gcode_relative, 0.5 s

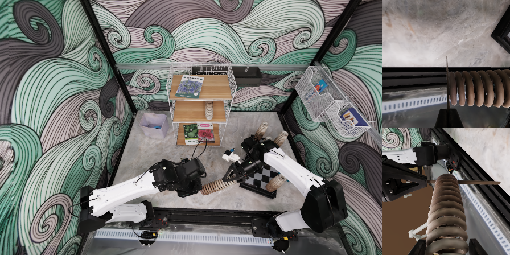R 149 -61 210, -45 79 -42, 15 -40 -91, 43. L 104 67 201, 11 -39 -91, 24 -88 41, 3. Camera -101 60 897, 61 7 -79, 8 -100 -2

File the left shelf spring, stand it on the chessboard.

T1 G91 G1 X-0.1 Y0.0 Z0.3 A0.1 B0.1 C0.0 S21.6
T2 G91 G1 X-10.9 Y25.1 Z52.2 A-1.8 B-0.3 C-0.2 S0.0
